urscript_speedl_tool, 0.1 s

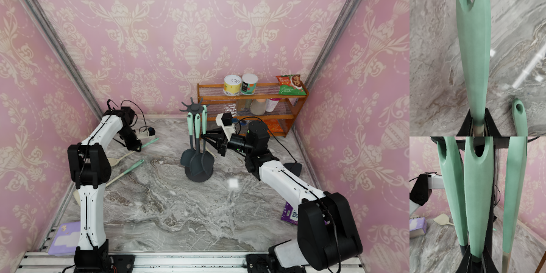R -2 500 412, -95 1 31, 31 6 95, 12. L -342 758 532, 10 99 4, 49 -2 -87, 13. Camera 795, 0 78 63, 100 0 0

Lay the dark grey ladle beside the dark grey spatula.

speedl(in_tool([-0.003, -0.028, 0.007, -0.70, 0.03, 0.00]), a=5) # right
rq_move(255) # right
speedl(in_tool([-0.002, -0.006, 0.024, 0.01, -0.12, 0.00]), a=5) # left
rq_move(255) # left
